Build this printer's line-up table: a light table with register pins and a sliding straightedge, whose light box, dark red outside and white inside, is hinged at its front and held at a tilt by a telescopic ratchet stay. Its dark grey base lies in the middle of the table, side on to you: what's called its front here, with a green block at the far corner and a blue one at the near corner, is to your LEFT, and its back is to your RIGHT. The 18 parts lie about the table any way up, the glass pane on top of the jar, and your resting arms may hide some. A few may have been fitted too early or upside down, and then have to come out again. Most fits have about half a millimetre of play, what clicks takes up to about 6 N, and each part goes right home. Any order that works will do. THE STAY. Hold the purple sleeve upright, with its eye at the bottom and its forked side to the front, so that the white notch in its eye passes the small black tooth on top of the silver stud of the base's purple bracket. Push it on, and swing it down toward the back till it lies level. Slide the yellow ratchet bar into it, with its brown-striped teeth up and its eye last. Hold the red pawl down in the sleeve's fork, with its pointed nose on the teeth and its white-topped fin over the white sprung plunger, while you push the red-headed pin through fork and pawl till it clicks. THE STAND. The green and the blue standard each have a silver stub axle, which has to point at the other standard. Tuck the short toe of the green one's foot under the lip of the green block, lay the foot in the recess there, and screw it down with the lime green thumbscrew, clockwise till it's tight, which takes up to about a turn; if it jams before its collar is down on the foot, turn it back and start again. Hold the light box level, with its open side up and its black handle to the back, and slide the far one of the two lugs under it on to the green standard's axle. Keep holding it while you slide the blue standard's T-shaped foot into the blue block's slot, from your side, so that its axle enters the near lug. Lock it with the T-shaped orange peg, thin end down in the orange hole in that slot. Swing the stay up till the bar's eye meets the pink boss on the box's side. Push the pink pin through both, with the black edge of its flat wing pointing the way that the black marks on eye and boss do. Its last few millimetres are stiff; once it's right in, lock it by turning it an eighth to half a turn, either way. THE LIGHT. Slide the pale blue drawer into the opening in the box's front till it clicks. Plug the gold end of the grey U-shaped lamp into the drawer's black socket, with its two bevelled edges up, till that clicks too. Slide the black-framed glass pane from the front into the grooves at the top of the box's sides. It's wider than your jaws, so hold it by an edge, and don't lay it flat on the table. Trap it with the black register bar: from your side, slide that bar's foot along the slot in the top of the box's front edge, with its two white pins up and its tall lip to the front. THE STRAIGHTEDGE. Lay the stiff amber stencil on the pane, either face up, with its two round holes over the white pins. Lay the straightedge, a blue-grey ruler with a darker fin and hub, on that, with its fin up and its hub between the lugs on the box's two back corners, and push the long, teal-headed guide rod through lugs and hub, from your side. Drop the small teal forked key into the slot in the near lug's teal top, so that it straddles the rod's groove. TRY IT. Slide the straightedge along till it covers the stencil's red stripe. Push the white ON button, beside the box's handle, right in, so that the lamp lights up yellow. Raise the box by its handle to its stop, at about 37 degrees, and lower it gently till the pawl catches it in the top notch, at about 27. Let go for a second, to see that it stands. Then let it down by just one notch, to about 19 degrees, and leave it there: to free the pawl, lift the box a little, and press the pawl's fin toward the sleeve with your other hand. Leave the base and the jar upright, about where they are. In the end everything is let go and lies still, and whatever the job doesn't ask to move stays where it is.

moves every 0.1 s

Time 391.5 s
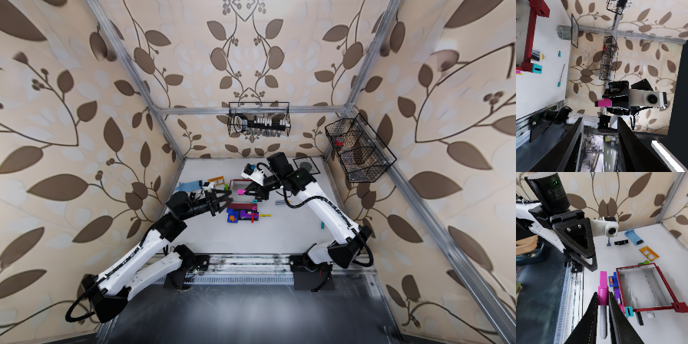C550 R483641331415552503513516598013 L469642329592506538501401515044

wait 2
L506499503500499498500
L512498506
L515497509500498497500
L516494510501498496500
L511493509502497496500
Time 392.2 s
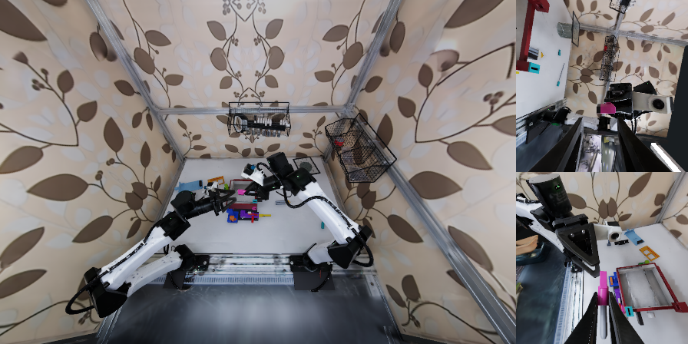C550 R483641331415552503513516598013 L473644331592507537500402518044

L509490507503497496500
L508489505503498497500
L507490504503499497500
L507491505503499498500
L508489505503499497500
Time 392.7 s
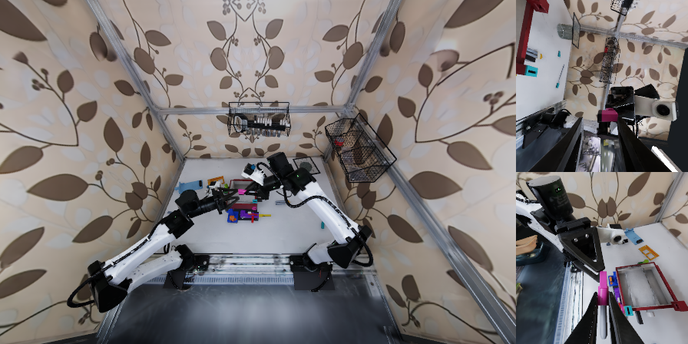C550 R483641331415553504514516598013 L475644333592507539500402518044

L508489504503499497500
R499498499 L510488503503499497500
R498498497 L511488503503500497500
R497497496 L510487502503500497500
R497497496 L509485501504501497500
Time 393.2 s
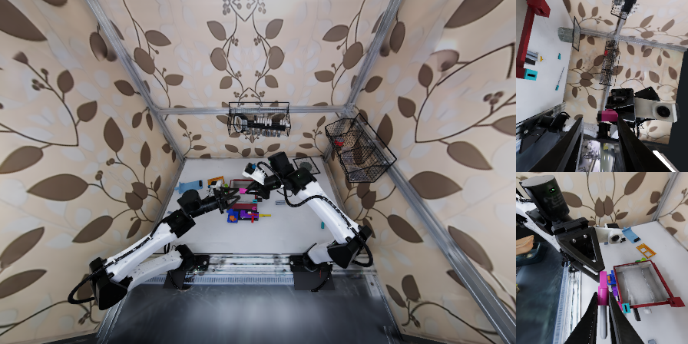C550 R484642333416554506516516597013 L476645334591507541499402518044

R497497495500498502490 L508484499505501497500
R496496494500497502490 L507483499505502497500
R496496494499497502490 L507483498505502496500
R496496494499497502490 L507483498505502496500
R496496494499497502490 L507483498505502496500
R496496493499497502490 L507483498505502497500
R496496493499497502490 L507483498505502497500
R496496493499497502490 L504483497505502496526
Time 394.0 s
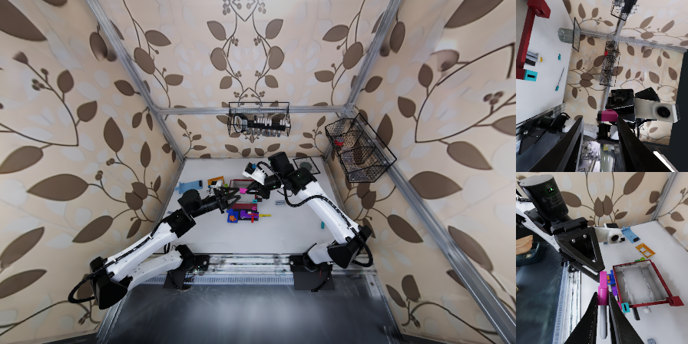C550 R484642333416554506517516597013 L476645335591507541500402519051

R496496493499497502490 L501483495505502497526
R496497494499497502490 L501483495505502496513
R499498499 L498484494505502497500
L495485494504502497500
R501499502 L495487495504501498500
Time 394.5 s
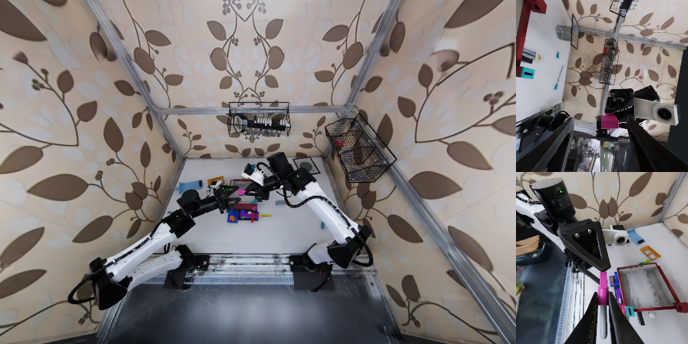C550 R483641330415552502513517598013 L476643333592506540499401517070

R501500503 L497490496503501498500
R501500503 L500493498
R501500502 L501495499
R500500502 L501496500
R500500502 L501496500
R501500502 L500496500
R501500502 L500496500
L500496500
L500496500
L500496500
L500496500
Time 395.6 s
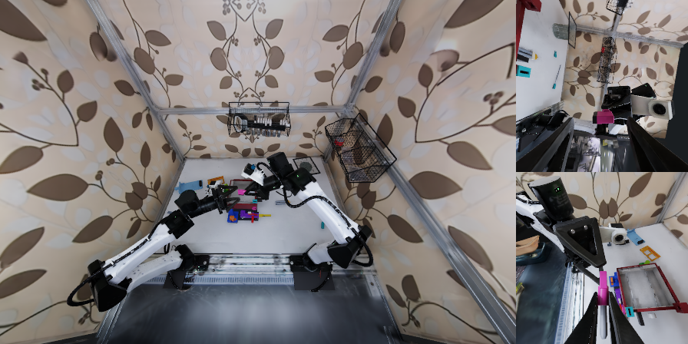C550 R483641331414552502513517598013 L476642333592504539498401516070

L500497500
hold
hold
hold
L503499501500500500492
L507499502500500500492
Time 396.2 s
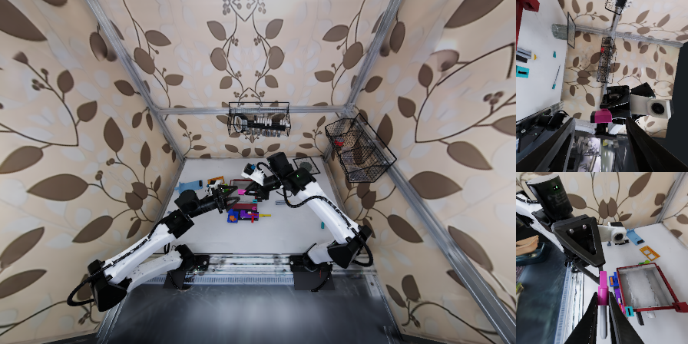C550 R483641331415552503513517598013 L476642333592504539498401516065

L506499502
L507499502
L507498502
L507497502501500498500
L507498502
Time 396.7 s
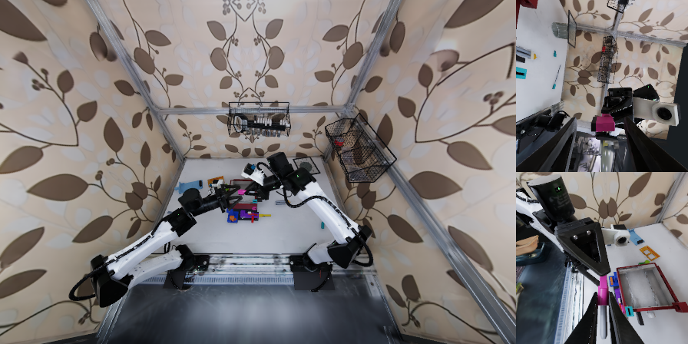C550 R483641331415552503513517598013 L478642334592505538498401516063

L508497502
L507498501
L505498501
L502497501
L501496500
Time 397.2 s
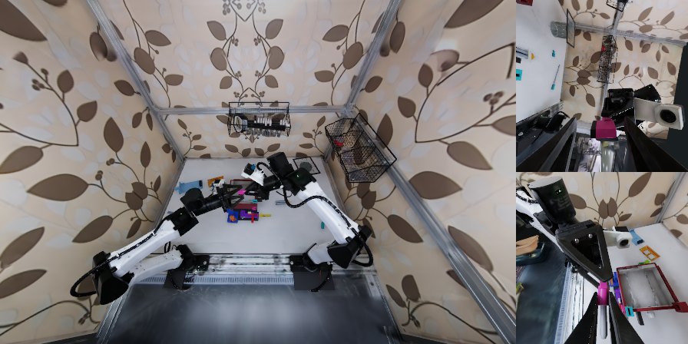C550 R483641331415552503513517598013 L480642334592504538498401516063

L501497500
L501497500
L501498500
hold
hold
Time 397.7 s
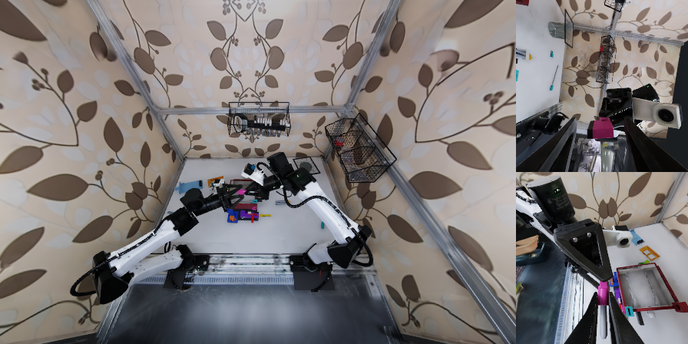C550 R483641331415552503513517598013 L480641334592503539497401515062

hold
hold
L500501500499501500460
L500501500499501500460
L500501500499501500460
